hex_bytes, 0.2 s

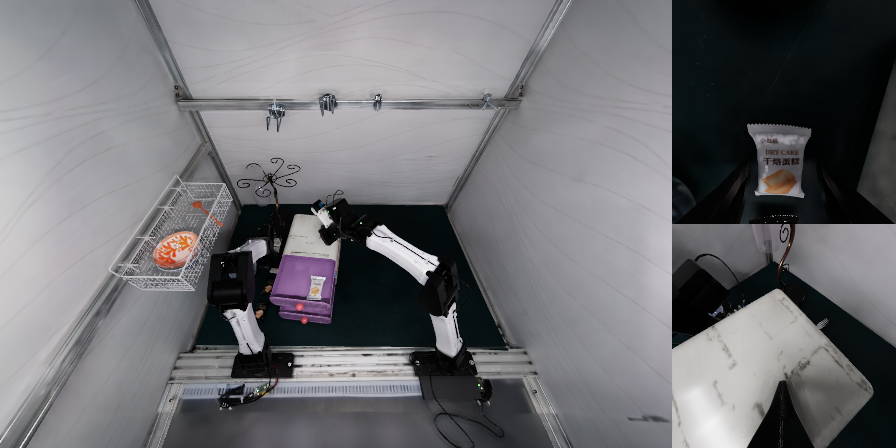R -49 663 514, -53 68 50, 69 0 72, 0. L -261 885 495, 3 97 24, 100 -2 -6, 65. Camera 903, 0 77 64, 100 0 0

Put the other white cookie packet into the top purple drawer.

800800800800800800FFF7CC8088267E87C880E570
